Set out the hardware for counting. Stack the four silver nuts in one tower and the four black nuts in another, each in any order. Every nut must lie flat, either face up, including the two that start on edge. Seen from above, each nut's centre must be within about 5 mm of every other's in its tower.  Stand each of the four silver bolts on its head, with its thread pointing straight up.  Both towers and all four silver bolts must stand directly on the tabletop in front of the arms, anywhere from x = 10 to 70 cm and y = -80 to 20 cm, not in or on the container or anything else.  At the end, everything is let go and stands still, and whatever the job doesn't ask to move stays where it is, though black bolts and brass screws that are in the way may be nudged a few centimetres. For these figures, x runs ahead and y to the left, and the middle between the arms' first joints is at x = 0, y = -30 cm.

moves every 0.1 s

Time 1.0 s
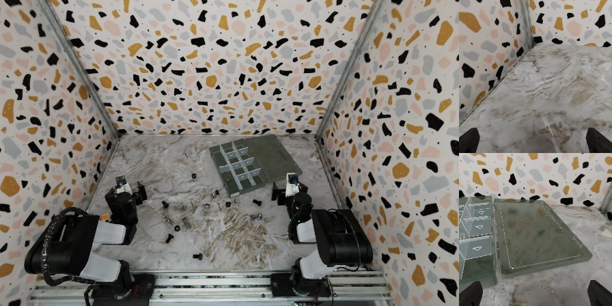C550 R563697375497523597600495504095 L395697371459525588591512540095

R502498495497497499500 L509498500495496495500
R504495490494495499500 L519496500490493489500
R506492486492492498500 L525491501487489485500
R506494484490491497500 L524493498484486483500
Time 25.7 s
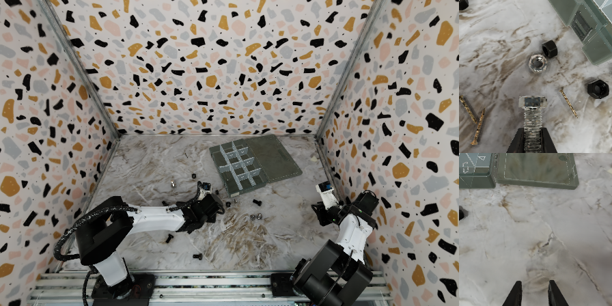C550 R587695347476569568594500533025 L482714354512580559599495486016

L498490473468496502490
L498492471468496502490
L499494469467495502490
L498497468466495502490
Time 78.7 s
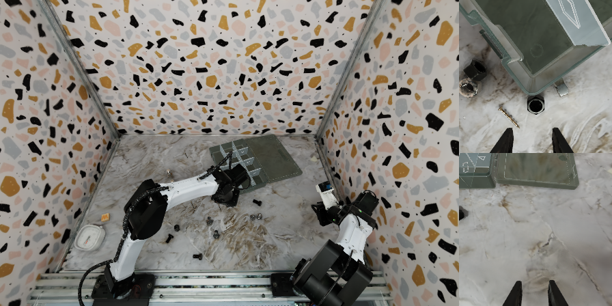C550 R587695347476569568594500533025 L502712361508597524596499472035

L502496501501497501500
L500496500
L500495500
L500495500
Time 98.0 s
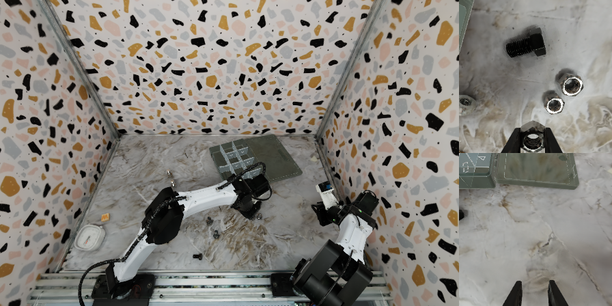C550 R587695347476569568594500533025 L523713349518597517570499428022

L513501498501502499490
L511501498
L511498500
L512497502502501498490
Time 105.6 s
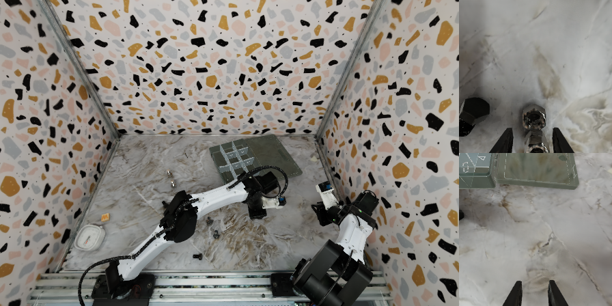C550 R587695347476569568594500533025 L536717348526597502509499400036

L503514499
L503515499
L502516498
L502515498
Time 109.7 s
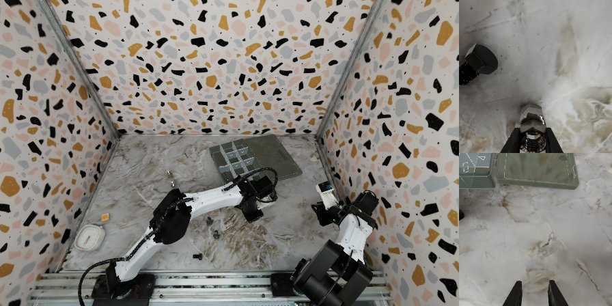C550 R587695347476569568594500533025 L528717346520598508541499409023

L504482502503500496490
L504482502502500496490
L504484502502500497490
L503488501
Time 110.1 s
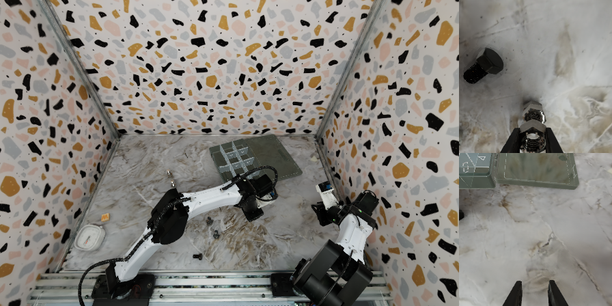C550 R587695347476569568594500533025 L528713346522597510541500409023

L502494501
L502496500
L502497501
L502497501
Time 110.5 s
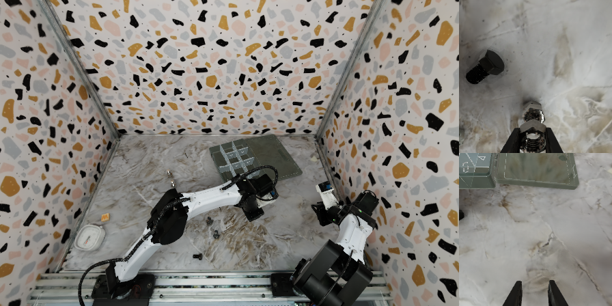C550 R587695347476569568594500533025 L529712347523597510541500409023

L501498500
hold
L498502499
L499502499
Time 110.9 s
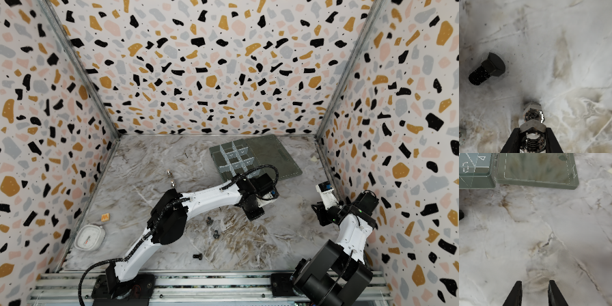C550 R587695347476569568594500533025 L529712347524597510541500409023

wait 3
L500505500
L500508501
L500510501
L501513501
L500516501
L499518500
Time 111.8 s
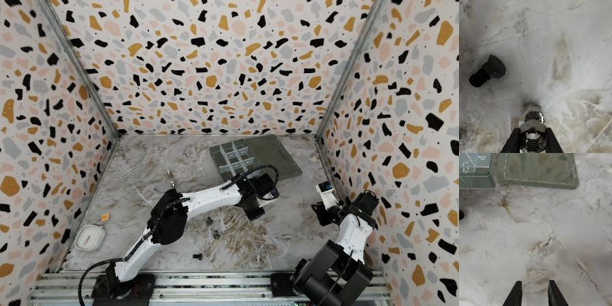C550 R587695347476569568594500533025 L530712347524596511541500409023

L498519499
L499516500
L499514500
L499513500
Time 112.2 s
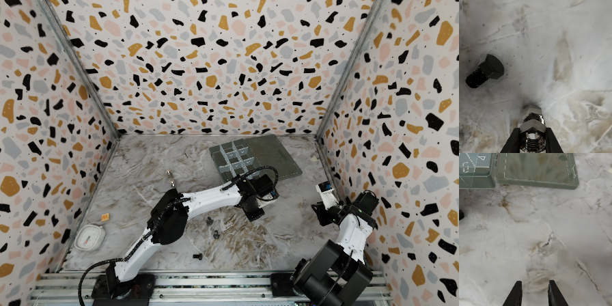C550 R587695347476569568594500533025 L530713347524596511541500409023

L499513500
L498513499
L498513499
L498511499
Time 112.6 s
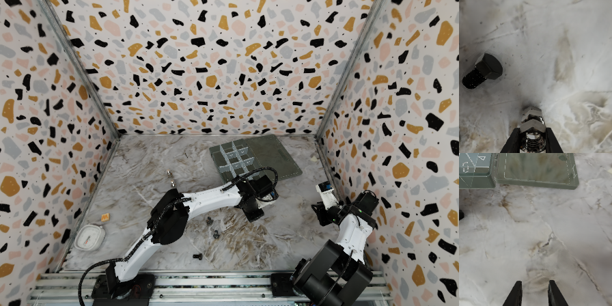C550 R587695347476569568594500533025 L530715347524596511541500409023

L499508500
L500506500
L499506500
L498506500
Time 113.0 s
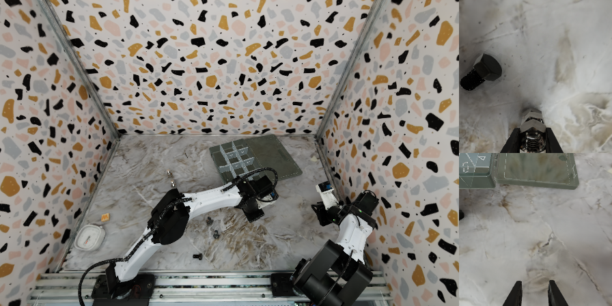C550 R587695347476569568594500533025 L530716347524596511541500409023

L499504500
hold
hold
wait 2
L500499500500500500517
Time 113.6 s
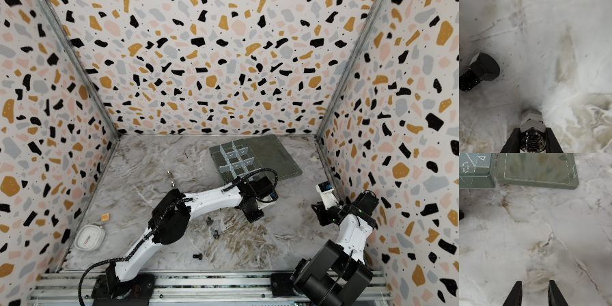C550 R587695347476569568594500533025 L530716347523597510541500409023

L500499500500500500517
L500499500500500500515
hold
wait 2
L499491500500494500500
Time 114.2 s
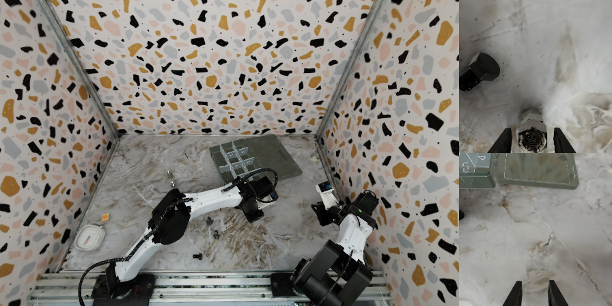C550 R587695347476569568594500533025 L529716347523597510541500409038

L499482500500487499500
L497477503500481499500
L497473505500477499500
L493475508500475498500
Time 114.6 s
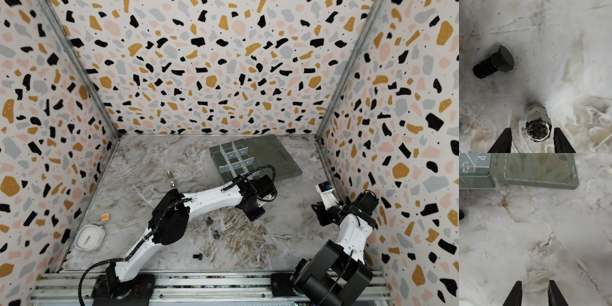C550 R587695347476569568594500533025 L529714348521597513553500415038

L489479510501473499500
L485486511500472500500
L484485514501472499500
L484485516501471498494
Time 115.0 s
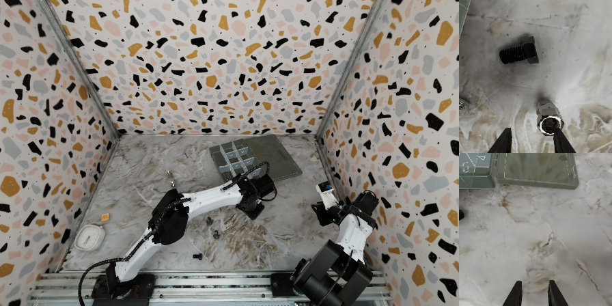C550 R587695347476569568594500533025 L526713350515597517574500433037

L484485518502471498494
L482486519502471498494
L482486519502471498500
L482487519502471498495
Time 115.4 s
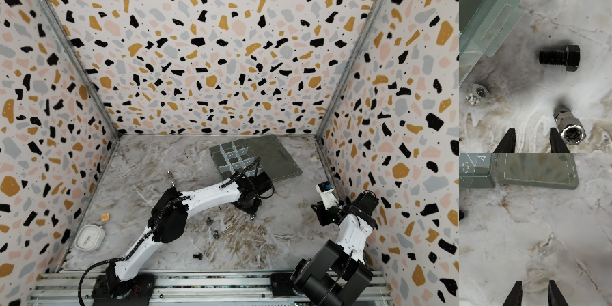C550 R587695347476569568594500533025 L521713354510597521589500455030

L482488518502471498500
L482489519502471498495
L482492518502471499500
L486492514502478500500
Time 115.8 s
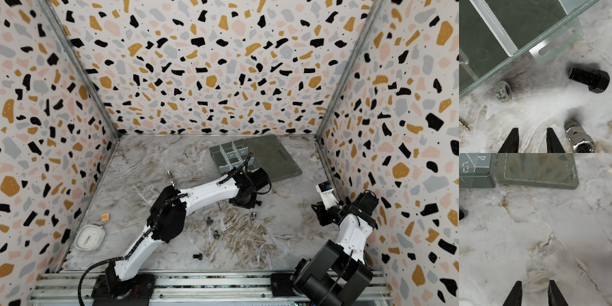C550 R587695347476569568594500533025 L518711358506597524598499479025

L486496512501480501500
L485500510500481502500
L484502510500482502500
L486501509500486502500
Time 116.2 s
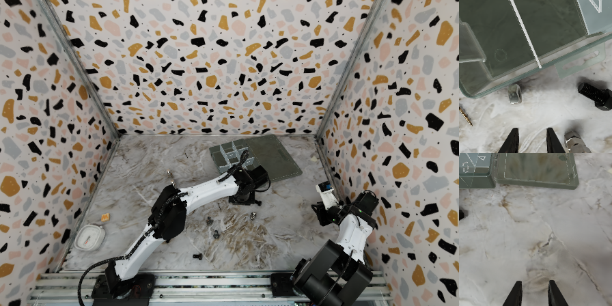C550 R587695347476569568594500533025 L516711361503597525600498495025

L487500509501487502500
L488499509501487502500
L487500509501486502500
L485500510500485502500
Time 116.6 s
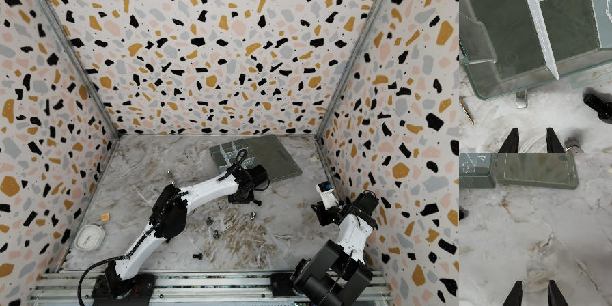C550 R587695347476569568594500533025 L514711362500597525600498507025

L486500508500488502500
L489499506500492502500
L491499504501495503500
L493499503501497503500
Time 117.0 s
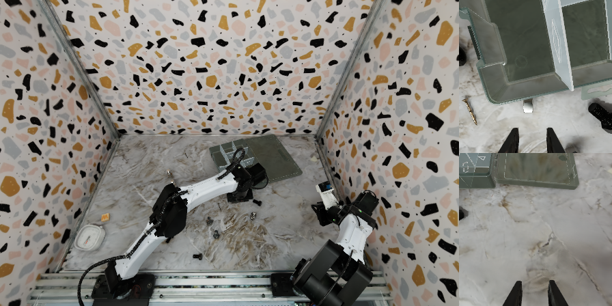C550 R587695347476569568594500533025 L513711363499597525599498513025

L493499503501498503500
L493499502500498502500
L495499502
L496499502
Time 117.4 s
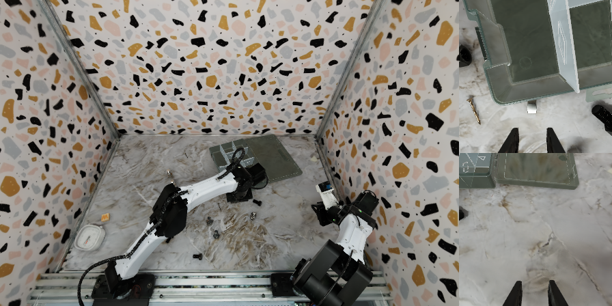C550 R587695347476569568594500533025 L512711364497597525599499515025

L497499502
L498500501
hold
hold
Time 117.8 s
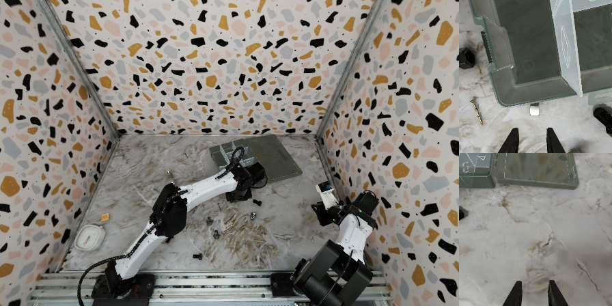C550 R587695347476569568594500533025 L511711364496597525599500515025

hold
L501510501500501500500
L501517501
L501523502500502500500
L501524502
L502519502500503500500
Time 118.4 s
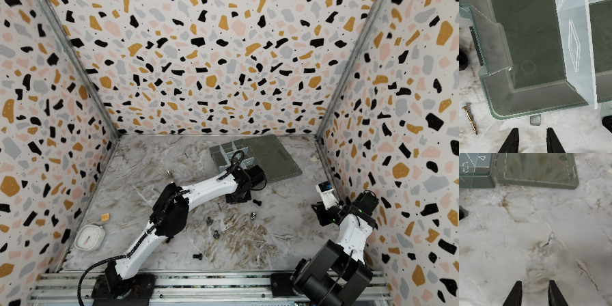C550 R587695347476569568594500533025 L511715364496597525599500516025

L502516502501503500500
L502515502500503500500
L501515502
L501514502
